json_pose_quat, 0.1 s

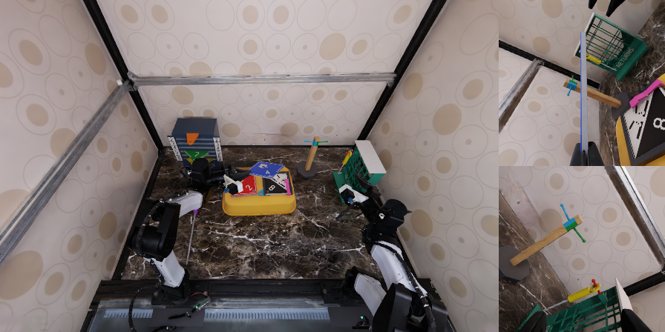R 325 -332 236, 97 23 -2, 14 -53 84, 55. L 375 61 233, 22 -97 -2, -43 -8 -90, 5. Camera -123 54 879, 64 0 -77, -1 -100 -1
{"right": {"position": [0.325, -0.332, 0.236], "rotation": [0.261, 0.583, 0.410, 0.650], "gripper": 0.055}, "left": {"position": [0.375, 0.061, 0.233], "rotation": [0.080, 0.238, -0.672, 0.696], "gripper": 0.005}}

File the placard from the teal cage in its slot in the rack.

{"right": {"position": [0.328, -0.294, 0.225], "rotation": [0.047, 0.652, 0.336, 0.678], "gripper": 0.056}, "left": {"position": [0.354, 0.066, 0.219], "rotation": [-0.079, 0.092, -0.697, 0.707], "gripper": 0.000}}
